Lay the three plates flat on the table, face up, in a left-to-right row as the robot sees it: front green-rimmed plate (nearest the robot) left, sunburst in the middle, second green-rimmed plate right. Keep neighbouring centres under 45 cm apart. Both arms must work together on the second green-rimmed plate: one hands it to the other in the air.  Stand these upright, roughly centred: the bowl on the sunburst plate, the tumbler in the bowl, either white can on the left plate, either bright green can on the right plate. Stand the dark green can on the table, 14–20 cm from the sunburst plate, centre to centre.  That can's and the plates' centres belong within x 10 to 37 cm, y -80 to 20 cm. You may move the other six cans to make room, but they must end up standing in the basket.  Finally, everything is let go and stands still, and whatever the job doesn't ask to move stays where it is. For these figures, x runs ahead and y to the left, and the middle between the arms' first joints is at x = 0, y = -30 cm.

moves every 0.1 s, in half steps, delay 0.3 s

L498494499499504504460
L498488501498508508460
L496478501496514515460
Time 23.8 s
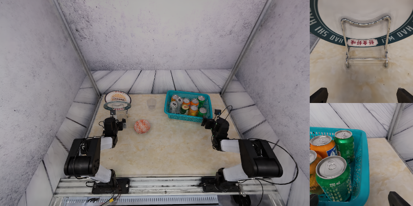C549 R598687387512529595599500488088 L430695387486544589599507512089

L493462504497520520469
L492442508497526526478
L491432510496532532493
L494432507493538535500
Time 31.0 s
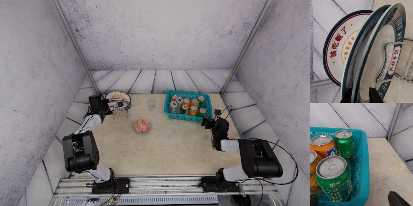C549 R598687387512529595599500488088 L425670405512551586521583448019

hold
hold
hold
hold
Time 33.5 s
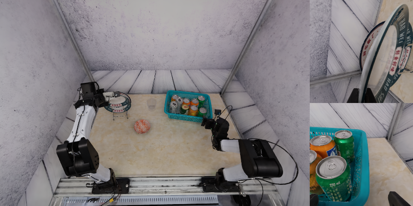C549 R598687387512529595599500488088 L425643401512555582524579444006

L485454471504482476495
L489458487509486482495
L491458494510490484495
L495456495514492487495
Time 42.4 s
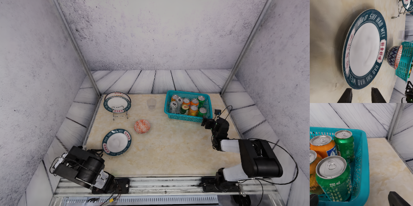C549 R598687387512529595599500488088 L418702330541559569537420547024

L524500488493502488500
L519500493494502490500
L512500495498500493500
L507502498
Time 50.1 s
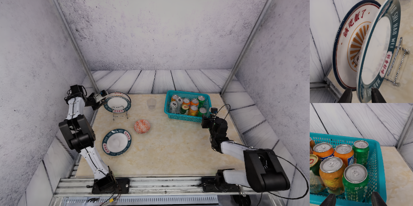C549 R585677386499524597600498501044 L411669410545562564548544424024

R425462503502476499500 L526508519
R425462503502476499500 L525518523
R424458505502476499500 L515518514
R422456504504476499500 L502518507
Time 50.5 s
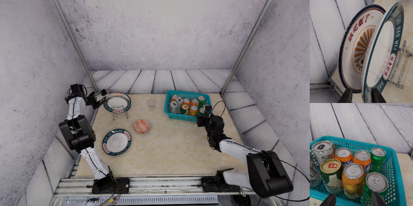C549 R574673386488524596599497513044 L413668412545561566547546425024

R422458504504476499500 L496518501
R425464503503476497500 L496518499
R425466503501478496500 L496518499
R425468503501478496500 L499520498
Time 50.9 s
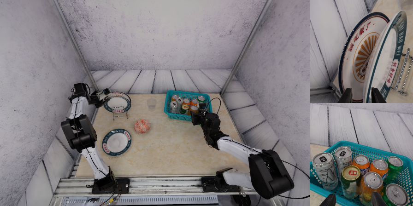C549 R563667387476521595597497525044 L415668414545560567547548426024

R423466502503478497500 L499518498
R425466503503478497500 L499516498
R425466503503478497500 L498508499498498499476
R423462502503476497500 L498504499500498500476
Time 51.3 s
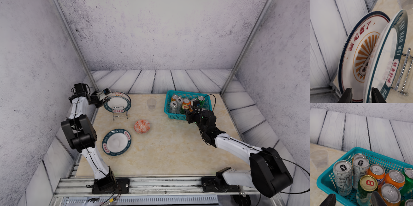C549 R551662388466520592593496535044 L415669414545560566548547425024

R423462500505476495500 L500502500500500500491
R423462500505476495500 L500500500500500500495
R424464498505476495500 L500500500500500500495
R423462500505476497500 L500500500500500500495
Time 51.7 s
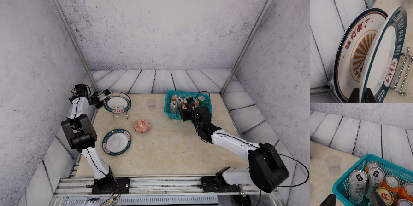C549 R540656388456519588589494545044 L415670414545560566548546425006

R422462498505476497500 L499484498
R422464498503474497500 L499468498
R433472497503478497500 L513440497
R443478495501480496500 L525414498
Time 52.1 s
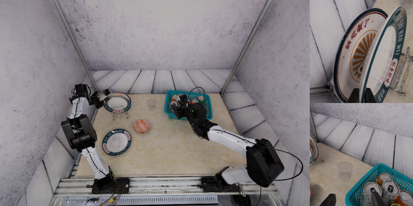C549 R529651389447516583583492555044 L415670414545560566548546425006

R462490496501486496500 L524416502
R474496495499490498500 L539406502506504500495
R485496496501494498500 L548402500505502497495
R486496496 L548398500507502498495
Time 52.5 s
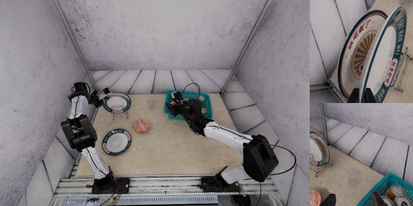C549 R521647389440516578578491562044 L416665414543563565549545425006

R486494498 L552388499509502496495
R486494498 L551388497507502496495
R490494499 L547394496507500496495
R494494498 L551394495505502495495
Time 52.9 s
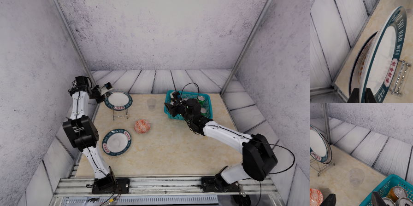C549 R520647389439516578578491562044 L421657415543563564548545424006

L556404492502502492495
L546426492500502492495
L554446483500506485495
L560460477499512479495
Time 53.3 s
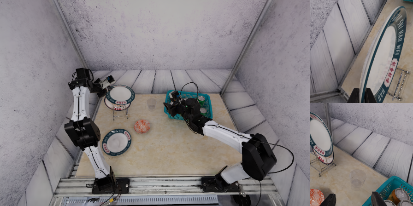C549 R519647389438516577576490564044 L428642416543562566547547425006

L574472478499518473495
L588474480502524468495
L598478481505528466495
L600464481509530465495
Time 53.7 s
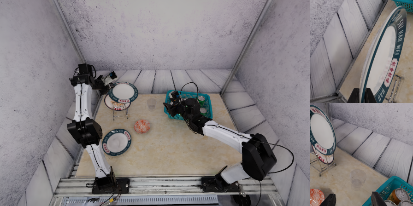C549 R519647389438516577576490564044 L434640415547562562548541423006

L598446481516530463495
L596432480520530462495
L595432478520530462495
L589426476522528464495
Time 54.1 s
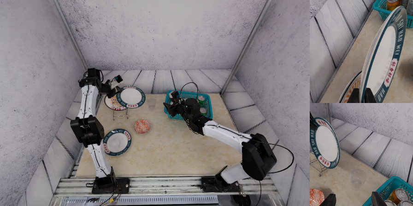C549 R519647389438516577576490564044 L445649414559561552545529416006

L575420476523524469495
L564416476522522471495
L556414476522520473495
L552418475519520474495
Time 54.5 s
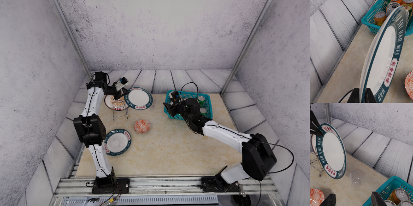C549 R519647389438516577576490564044 L457653413572553545540521411006

L548420474519518476495
L544420475518518478495
L540422475518516480495
L540422475518516480495
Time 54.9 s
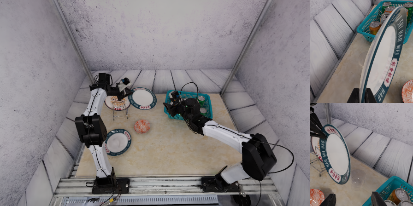C549 R519647389438516577576490564044 L462653413577547542538519409006

L540428475515516481495
L536428474515516483495
L530424475517514484495
L523426475516514486495
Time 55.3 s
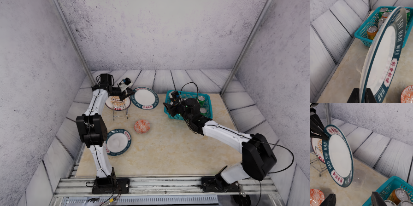C549 R519647389438516577576490564044 L465653413580544541536518409006

L521428477516512486495
L519428476516512488495
L519428476516512488495
L518432478515510490495
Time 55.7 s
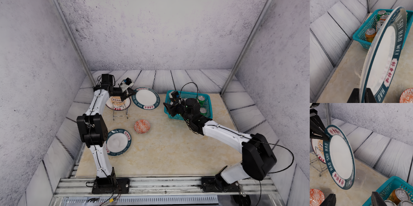C549 R519647389438516577576490564044 L467652413581542540535518408006

L515442481513508491495
L511462489508506494495
L505486497
L499502504
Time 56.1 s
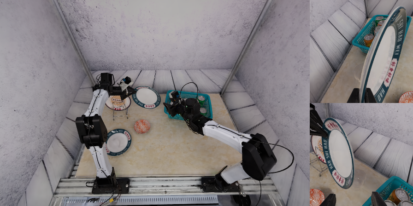C549 R519647389438516577576490564044 L468645410584537539533521408006

L496510507
L496512507
L496514507
L497516505
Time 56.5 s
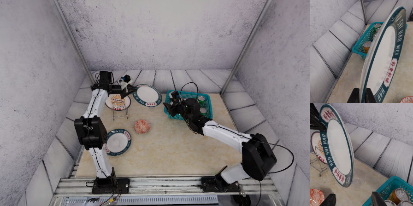C549 R519647389438516577576490564044 L469642409586534538532523408006

L497516505
L497516505
L497516505
L497512505
L499508504
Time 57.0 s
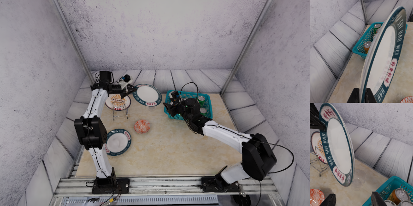C549 R519647389438516577576490564044 L469642409586534538532523408006

hold
hold
hold
R491500510498500499500
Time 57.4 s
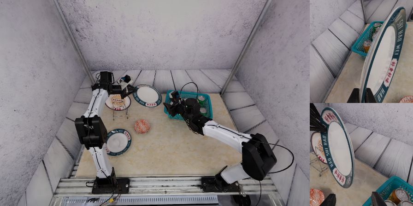C549 R519647389438516577576490564044 L469643410586535537532521408006

R480500520498500501500
R466504532496500501500
R463516538492500500500
R471520530490500499500
R480520528492502500500
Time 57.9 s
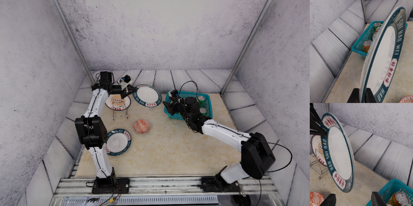C549 R516644391437515576576490564044 L469643410586535538532522408006

R484518523492502500500
R483518524494502500500
R484522521494502498500
R490522516494502498500
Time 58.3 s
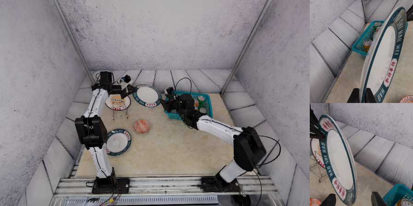C549 R511645396437516576576491565044 L469643410585535538532522408006

R492520514494502498500
R491516516
R491518518
R491520516
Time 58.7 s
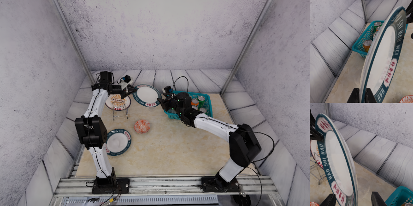C549 R509646398437517575575491565044 L469643410585535538532522408006

R495522511494502498500
R498520508494502498500
R499518504
R501516504
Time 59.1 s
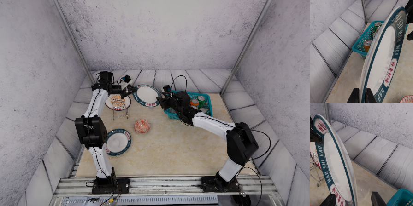C549 R508646400437516575575491565044 L469643410585535538532522408006

R501518504
R501518504
R501516504
R501512504
R501506502498502499460
R502500501500502500460
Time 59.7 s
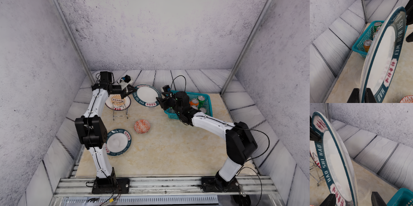C549 R507648400437518575575492565044 L469643410585535538532522408006

R502496501500500500477
R499496498499498502494
R499496498499498502495
R498496499501498502495
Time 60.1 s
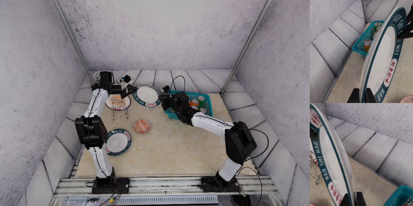C549 R508649401438519576576492564006 L469643410585535538532522408006

R498496499
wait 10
L498498499500500500522
L499498498500500500522
R500496500 L486494492500500500517
R504490501 L471490484
R504488501 L455484476
R506488502 L437476471
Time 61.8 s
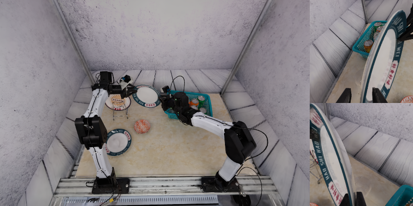C549 R507650400437520575575494565006 L469643410586535538532522408026

R520496493500506500495 L428484475500496506518
R533504486496508501495 L429502479497496510518
R551512472489510503495 L435526489494494513509
R564504463485512508495 L434542499494490515500
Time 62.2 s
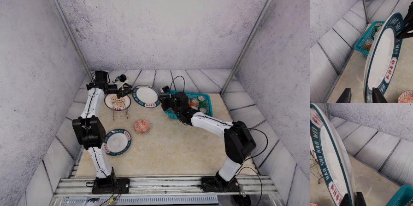C549 R507650400437520575575494565006 L462640408585534540533524409031

R575492460484512514495 L431560511489488518500
R577488460483512518495 L427572518489486520500
R575494458478510521495 L422576521488484522500
R568504454475508522495 L423574519487484524500
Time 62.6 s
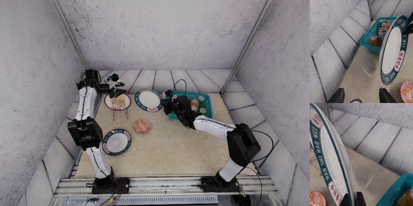C549 R514655395439525575577500563006 L451637407581537545536529411044

R565512449472504521495 L421570518487484524500
R563514449471502523495 L421568518489484524500
R563514449471500523495 L421570518487484524500
R561514448470500525495 L419572516487484524500
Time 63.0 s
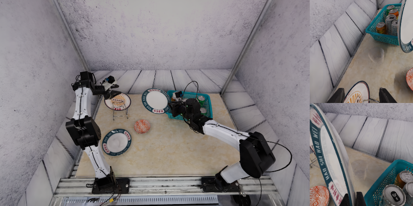C549 R525655389441525577581514558006 L440643409574544551540531414044

R560518448469500523495 L419570518487484524500
R558522447469498523495 L419570516487484524500
R556526447468498520495 L417570515487484524500
R556532447468498520495 L417570515486484523500
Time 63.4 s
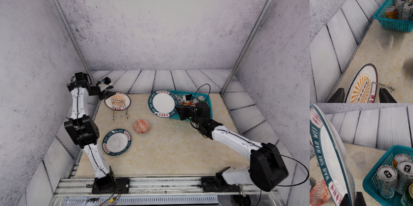C549 R536657383440527575580530552006 L430648412566550556544535417044

R556534447468498518495 L417570515486484523500
R556538447467498516495 L418570513486484523500
R554540446467498514495 L430568508486486521500
R552542446467498514495 L438562506487488519500
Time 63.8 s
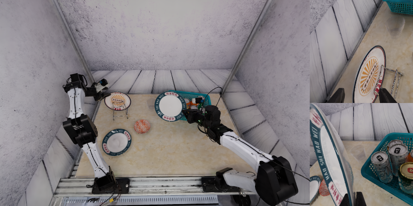C549 R547659377439529574577545546006 L419652415556556561547539421044

R550546443467498514495 L455552505488492513500
R548550443468498512495 L470544504489496510500
R547550440468498512495 L479540501490498508500
R545550440468498512495 L482538499490498506500
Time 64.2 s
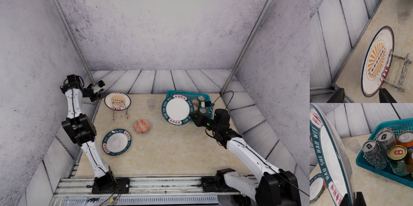C549 R558663372440533573575555537006 L411656416549561562548541422044

R544550437469500515495 L484538498488498505500
R542552437469500515495 L484538498489498503500
R541554430471502515495 L486536496489498503500
R544554427471504517495 L491526495491498502500
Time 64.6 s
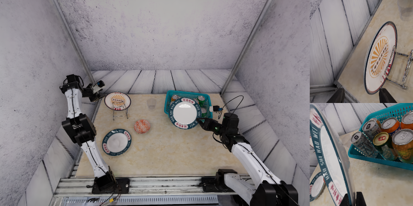C549 R568667366442537573573563525006 L410657417547562563547542423044

R543554423470504519495 L497512495
R526546432474500518495
R516544432476500520495
R512542431479500525495
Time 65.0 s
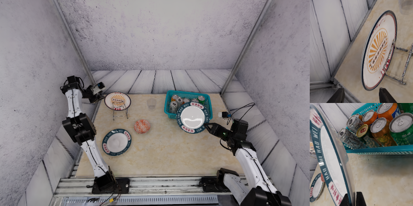C549 R580673360448541575571569511006 L408661416546566560547539421044

R518540426480508528495
R522538427482512530495
R516534426483514533495
R511530428486518538495
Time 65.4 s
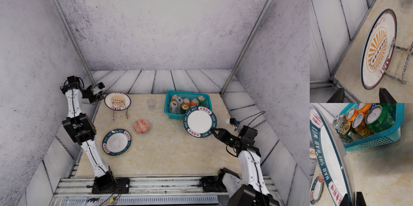C549 R590678353454544577568574498006 L408661416546566560547539421044

R508530432489520541495
R504530437491524543495 L502496501
R502530445490524545495 L502494501
R501530451492524545495 L502494501
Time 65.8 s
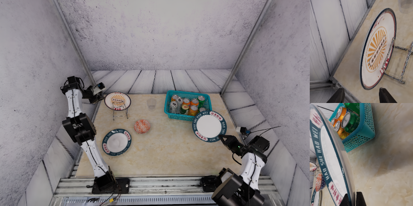C549 R601683345467546582560577481006 L408662416546566559548538421044

R497536458490522547495 L502494501
R495538464490520545495 L502494501
R489544472486516544495 L502494501
R490550475481514540495 L500494500
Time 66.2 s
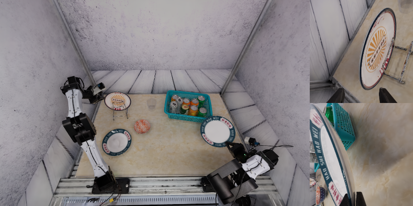C549 R610690337479549584546581464006 L408662416546566559548538421044

R491560481477512539495 L500494500
R492564483476512537495 L500494500
R487568486479510534495 L502494501
R482570489484508529495 L502494501
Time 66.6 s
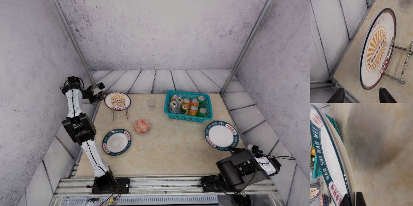C549 R615699334480554582532582453006 L408662416546566559548538421044

R475566491491506525495 L500496500
R470560494496502522495 L500494500
R469544498499500518495 L500496500
R471532499502500517495 L502496501
